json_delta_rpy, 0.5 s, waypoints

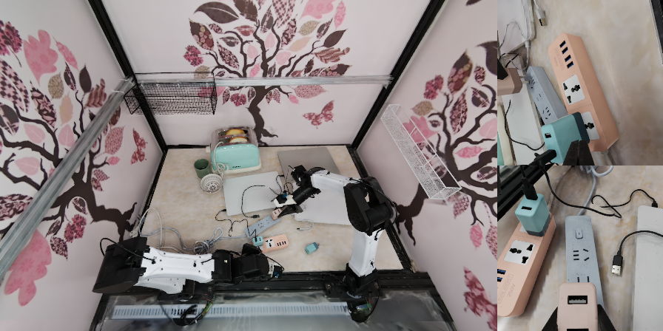R 268 -56 88, -33 72 -61, 91 42 1, 26. L 106 34 87, 53 -45 -72, -72 19 -66, 0. Camera -125 70 883, 64 0 -77, -1 -100 -1

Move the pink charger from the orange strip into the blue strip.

{"right": {"position": {"x": 1.8, "y": 1.9, "z": -7.6}, "rotation": {"roll": -0.5, "pitch": 0.0, "yaw": 0.0}, "grip": 0.00}, "left": {"position": {"x": 0.1, "y": -0.6, "z": 0.5}, "rotation": {"roll": -0.2, "pitch": 0.0, "yaw": 0.0}}}
